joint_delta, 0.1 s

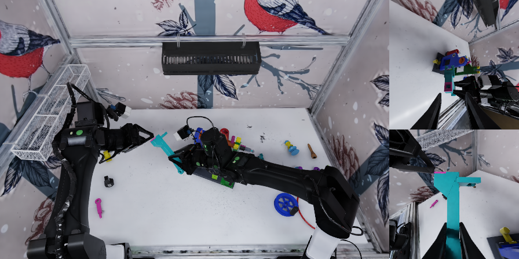R joints 51 102 75 5 -16 10, 303 142 229, 34 86 -38, 84 -46 -28, 22. L joints 9 77 83 -61 48 -12, 319 224 313, 48 -67 -57, -13 -70 70, 41. Camera -126 71 876, 65 0 -76, -1 -100 0

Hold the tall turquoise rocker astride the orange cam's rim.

R506502496549508509490 L500496499499498501501
